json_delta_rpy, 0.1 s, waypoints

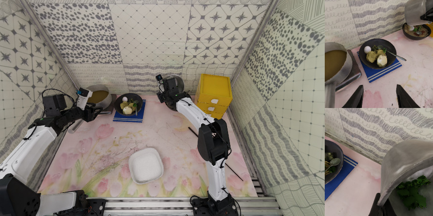R 569 -67 203, 79 25 -56, 43 -88 21, 5. L 405 275 252, 75 -45 -48, -51 -86 2, 50. Camera -46 -58 800, 63 -1 -78, 0 -100 1

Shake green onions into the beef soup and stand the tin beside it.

{"right": {"position": {"x": -35.1, "y": -6.6, "z": -2.5}, "rotation": {"roll": -2.2, "pitch": 3.2, "yaw": 0.7}, "grip": 0.00}, "left": {"position": {"x": -0.1, "y": -0.3, "z": 0.1}, "rotation": {"roll": 0.3, "pitch": 0.0, "yaw": 0.5}}}
